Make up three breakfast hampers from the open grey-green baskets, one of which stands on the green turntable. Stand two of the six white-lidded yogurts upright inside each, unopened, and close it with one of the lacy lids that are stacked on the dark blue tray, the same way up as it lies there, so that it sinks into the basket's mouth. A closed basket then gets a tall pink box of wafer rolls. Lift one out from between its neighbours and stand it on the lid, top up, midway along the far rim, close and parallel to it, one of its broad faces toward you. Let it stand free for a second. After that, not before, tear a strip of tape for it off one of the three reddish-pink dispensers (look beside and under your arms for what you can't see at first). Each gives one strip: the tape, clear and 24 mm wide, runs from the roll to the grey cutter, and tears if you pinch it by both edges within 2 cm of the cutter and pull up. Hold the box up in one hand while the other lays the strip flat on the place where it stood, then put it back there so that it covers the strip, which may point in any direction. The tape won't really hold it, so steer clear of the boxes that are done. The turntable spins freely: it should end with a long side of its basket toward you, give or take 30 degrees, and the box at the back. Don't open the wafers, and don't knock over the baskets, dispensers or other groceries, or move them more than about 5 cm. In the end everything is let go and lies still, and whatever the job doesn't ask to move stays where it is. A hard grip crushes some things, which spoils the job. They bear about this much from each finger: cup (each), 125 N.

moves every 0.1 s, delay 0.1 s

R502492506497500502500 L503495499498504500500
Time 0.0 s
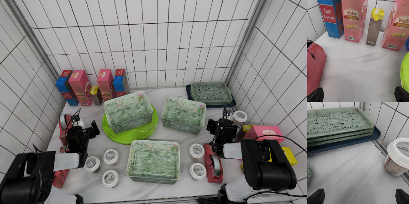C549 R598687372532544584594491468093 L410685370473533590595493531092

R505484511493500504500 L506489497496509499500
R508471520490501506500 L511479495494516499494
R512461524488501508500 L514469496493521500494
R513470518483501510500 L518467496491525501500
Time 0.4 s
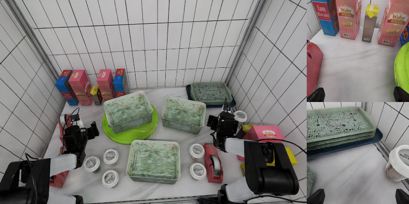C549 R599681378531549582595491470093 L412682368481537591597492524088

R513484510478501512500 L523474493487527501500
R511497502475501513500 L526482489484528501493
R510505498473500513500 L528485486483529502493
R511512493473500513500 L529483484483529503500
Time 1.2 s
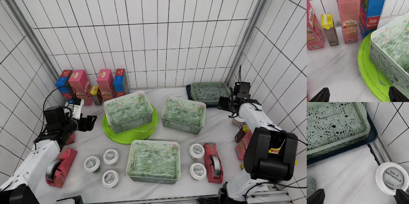C549 R610669386521579557595497469093 L423661366521555581597496477076

R532515482477499512500 L541487479482526507500
R532516480479498511500 L545492479482526508493
R530516480481498510500 L543494478482525508493
R520513482485497509500 L539498479484525509500
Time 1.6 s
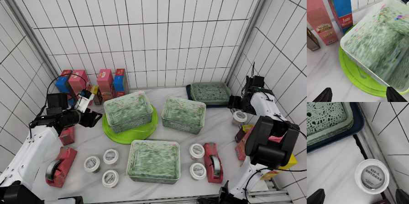C549 R623672384515590540594499467093 L434653364535567566589498454069

R513509486489497507500 L536500480485524509500
R503505490493497505500 L532504481488525509494
R499502494495498503500 L530505482489525509494
R498500497497498502500 L527508484491526509500
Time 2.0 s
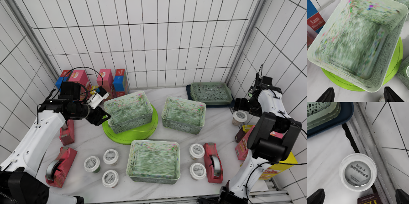C549 R628674381510595531595501468093 L445651363543576549577498436065

L526508485492526509500
L525511486494527508493
L525512486495527508493
L519517488496523507500
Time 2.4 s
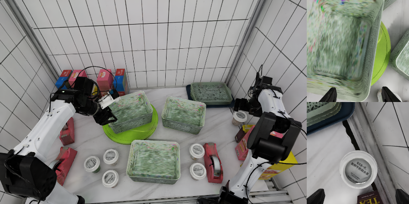C549 R628674380509595529595501469093 L454654361546584530556499417058

L514520490497518505500
L507515492497511503500
L503515493498506502500
L500517494497504501500
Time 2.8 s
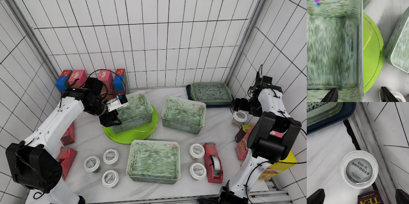C549 R627674381507596529595502470093 L459658360546586521542500409056

L499519495497502501500
L500512497
L501511498
L500510498
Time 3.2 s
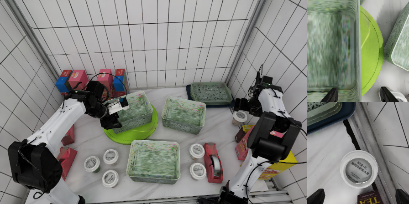C549 R628674380507596529595502470093 L459663359546587519541498409056

L499512498
L500511497
L500510498
L500507497
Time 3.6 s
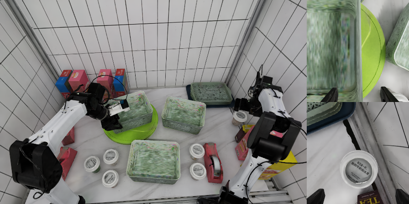C549 R628674380507596528595502470093 L459666359546587519541498409056

L499504498
L500503497
L500502497
L500502496
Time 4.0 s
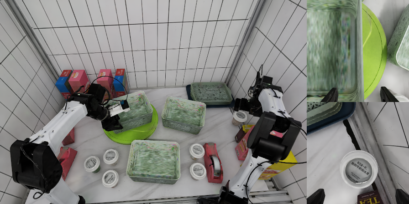C549 R628674380507596528595502470093 L459667360546587519541499409056

L499502496
L499502496
L499502496
L500501496
L500500497
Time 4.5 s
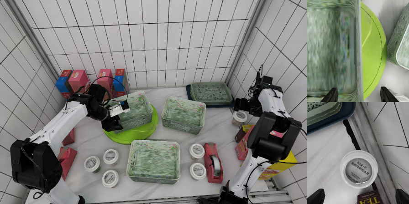C549 R628674380507596528595502470093 L459667359546587518540498408056

L500499498
hold
hold
hold
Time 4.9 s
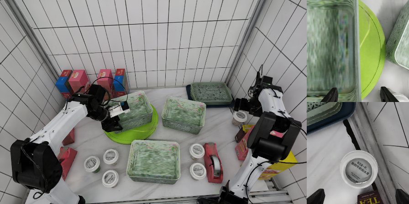C549 R628674380507596528595502470093 L459668359546587517540497408056

hold
hold
L500499501501500499460
L500499501501500499460
L501499500501500499473
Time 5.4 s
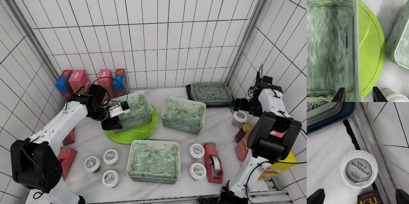C549 R628674380507596528595502470093 L458668359546587517540497408026

L501499500501501499493
hold
L501498501
L501498500
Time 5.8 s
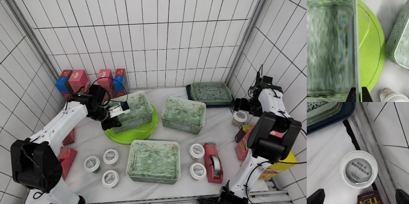C549 R628674381508596529595502470093 L459668359546587517539498408009

L501498500
R501506501 L504498499500496500500
R501511503 L508498498500492500500
R501520505 L512499498500485500500
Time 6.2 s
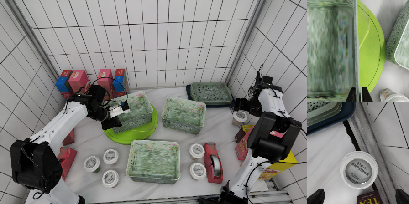C549 R628674381508595529595502470093 L459668358546587518540498408009

R500527504 L515499498500480501500
R499533504 L515500501500476501500
R498535504 L515499504500473501500
R498531505 L513500507500471502500
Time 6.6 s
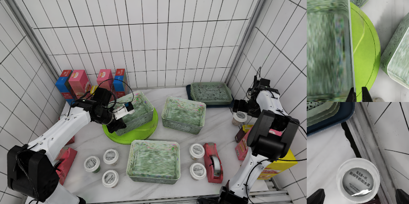C549 R629681383508595529595501470093 L466667356544586524551498414009

R498528504 L513501508500471502500
R498521503 L512501509500470502500
R497517501 L511501509500470501500
R496513499 L510501510500470501500
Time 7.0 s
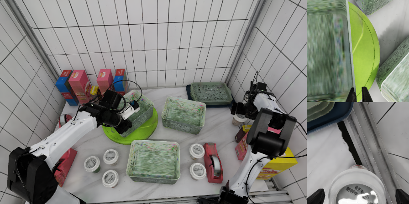C549 R630687385508595529595501470093 L472667355538587532567498425009

R496510497 L510501512500470501500
R495510496 L510502514500471502500
R495509496 L509502516500473502500
R495510495 L508502517500476502500
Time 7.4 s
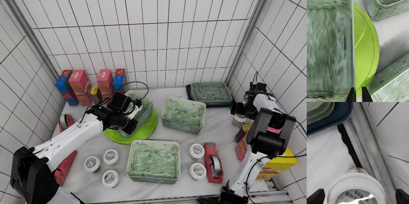C549 R630688386509595531595501470093 L478667355529587540583498444009

R495510495497500502500 L502502515501482502500
R495509495 L500502513501484502500
R496505497 L501502513501484503500
R497502498 L504501514501484503500
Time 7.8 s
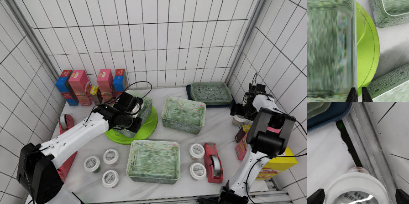C549 R630690385508595529595502469093 L481667357524587542590496456009

R498500499 L505502514502484503500
R498500500 L502502513502486503500
R498500500 L499502511502489503500
R498500500 L497502510501491503500
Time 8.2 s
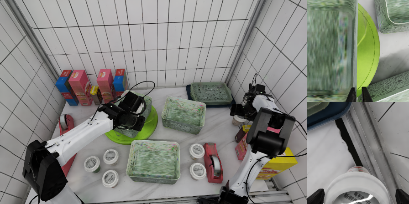C549 R629690384508595529595502469093 L483667358520587544594497465009

L497502510501493503500
L497502510502494503500
L497503510502495504500
L497503508502496503500
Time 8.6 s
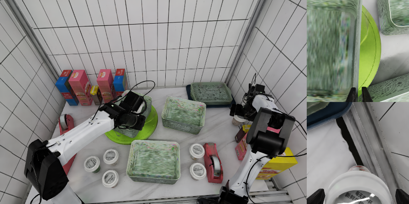C549 R629690384507596528595502469093 L483667359518588545595497468009

L498501505501497502500
L498499503
L499499502
L499499502
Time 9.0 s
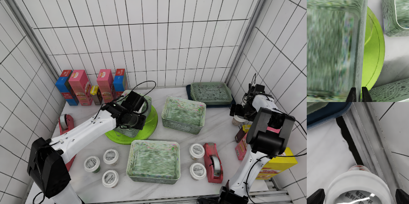C549 R629691384507596528595502469093 L483668360515588546596499471009

hold
hold
hold
R500499501501500499470 L501500500500501500540
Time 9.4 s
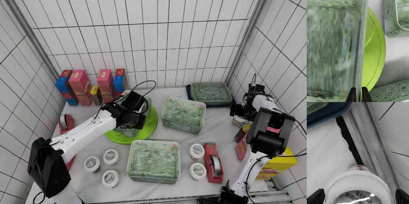C549 R629691384507596528595502469093 L483668360514588546596500471009

R500499501501500500470 L500500500500501500540
R500499500501500500485 L501500499500501500521
R501499500501500499493
R501499500501500499493
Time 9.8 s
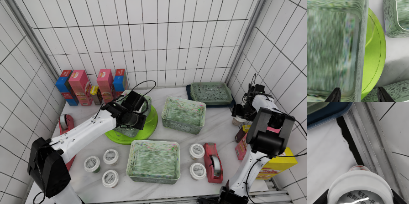C549 R629691384507596528595502470070 L483667360514587547596500472049

R501499500501500500493
R500485500 L500489499
R499471500 L500477499
R485453502500497500490 L497462493
R472436505501494499490 L492456485499503500500
R461437505502491499504 L484472472496505502500
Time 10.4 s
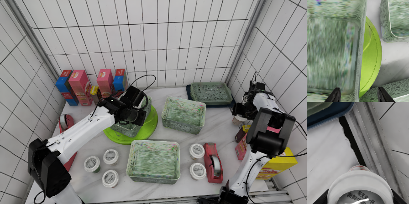C549 R627686385506596527596502471070 L483659361515586549596499472049

R457443501502491499500 L478486462495507503500
R460451497501492499490 L476493456496508502500
R474463496501495499490 L481497463497507501500
R474465497501495499504 L484503465497508500507
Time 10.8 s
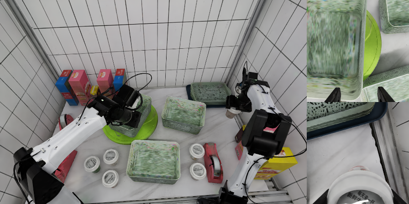C549 R614674387503596528598502482070 L478654353515587546595501468049

R471464498502495499500 L486507466497508500507
R465459500503493499500 L484512461497509500500
R472461500504494498490 L489505470498508499500
R472462499504495498490 L490504471500508498507
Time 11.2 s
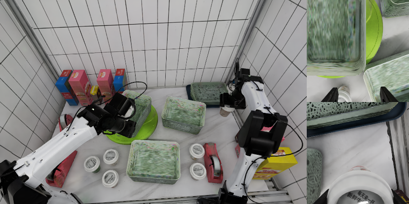C549 R604669388500597526599503489070 L472656343516589543593501463055

R470464499504495498504 L489507470500508498507
R464463500503494498500 L485514463499508499500
R471466500504495498490 L490509471499507498500
R471469500504495499490 L491508474499507497512
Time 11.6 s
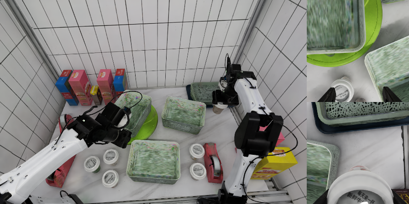C549 R593663389498596526600503497070 L467659335517589541591502458062

R470474499503496499504 L490511473499508498512
R465473500503495499500 L487517466498509499507
R471475501504496498490 L490512472499508499500
R469482501503495498490 L491511473498508499507
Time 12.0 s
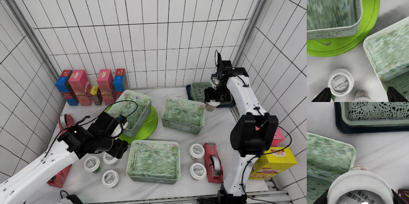C549 R582659390496596527600503505070 L463662327519590540588502453073

R469488501502496499504 L489515471497509500506
R465489504502495499500 L486520465495510501500
R472489505503496499490 L489516470496509500500
R472495506502496499490 L489515469496510501507
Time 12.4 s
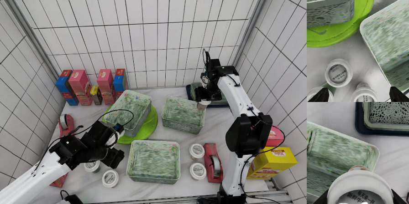C549 R570657390493596528599504512070 L460666320521590538585502448079

R471501506501496498504 L487518468495510502507
R466503509501496498500 L484523462494512503500
R471501509502496498490 L487519469494510502500
R471501509503496499490 L488517471494509502506
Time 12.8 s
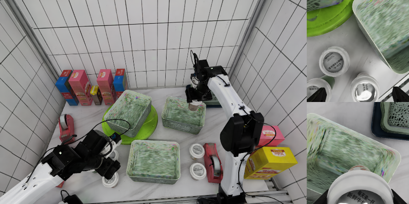C549 R558659391492596526598503519070 L456670312522591535581502442086

R473502510503497499504 L489517472494509502506
R467505513504496499500 L487520469493510503500
R475502513504497499490 L490516474494508502500
R476509512504497499490 L492513478495507501500
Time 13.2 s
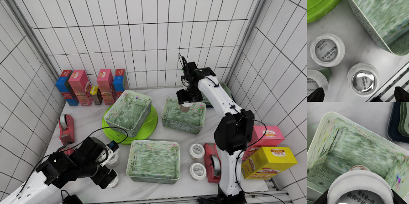C549 R548663391490596525597503525070 L452673306522593530577502437091

R478513513504498499504 L494512481495506501500
R479516513504498499500 L494512482495506501500
R484529509503499499490 L496510485496505501500
R491535506 L498508487496504500500
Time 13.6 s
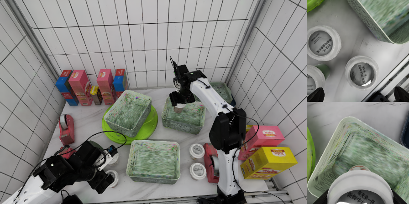C549 R540668393489596526595503530070 L450675303522593528575502434091

R498533507503501499504 L499507489496503500500
R500514511505501500500 L499507490496503500500
R499507513507501500490 L499507490497502500500
R500506512506501500490 L499507491497502500500
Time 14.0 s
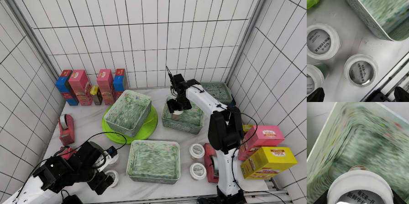C549 R538679392489597523595503530070 L450675302522594527574502433091

R501511508504501499504 L499506492497502499500
R502509506504501499500 L499503495
R502507507504501499490 L500501497
R502506506503501499490
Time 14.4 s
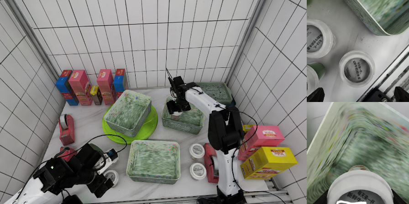C549 R538684393489596525595503530070 L450676300523594524572500431091

R502503507504501499504
R502504506503501499500
R502506505
R502503505502501499490
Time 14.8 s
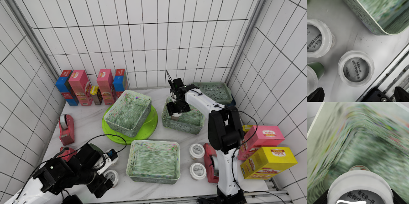C549 R538686393488596525595503530070 L450676300524594524572499431091

R502501505
R502501504502501499504
R503501503
R503501503501501498490
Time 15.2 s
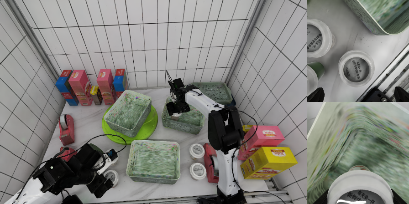C549 R538686394488596526595503530070 L450676300524594524572499431091

R503500503
R503499504502501499504
R502499503
R501499503
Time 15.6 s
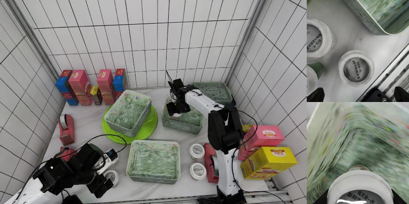C549 R538687394489596527595502530070 L450676300524594524572499431091

R501500501500500499490
hold
R501500499500500500504
hold
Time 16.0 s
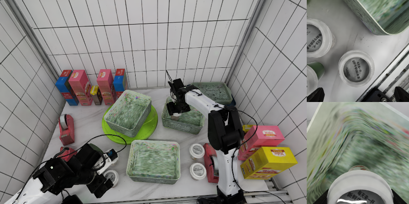C549 R538687394490595528595502530070 L450676300524594524572499431091

hold
R500502499500500500490
R500503499
R500505500500500500504
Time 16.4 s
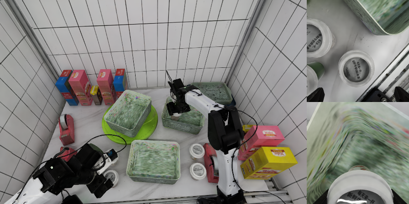C549 R539687394490596528595502530070 L450676300524594524572499431091

R500506500
R500506501500500500490
R500506500
R500504501500500500517
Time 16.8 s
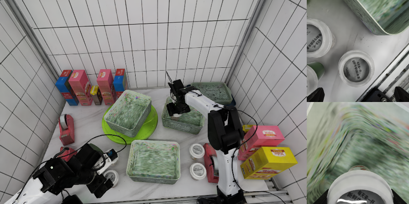C549 R539688394490596528595502530070 L450676300524594524572499431091

R500504500500500500517
R500504500500500500512
R500504499
R501504498
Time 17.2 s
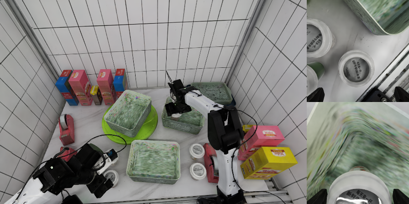C549 R538688395489595529595502530086 L450676300524594524572499431091

R501504498
R501490498 L501505502
R501475498 L502511503
R502461495499497500500 L503516504
R502450494500494500500 L505516506
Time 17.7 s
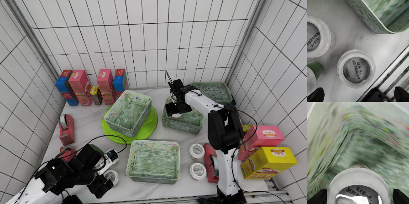C549 R539686394490596528595502530086 L450679299523595523572499431091

R503450489500492500500 L506514507
R505453479499485500500 L507516509
R507455471500479501500 L508520509
R509458466501474502500 L508520510
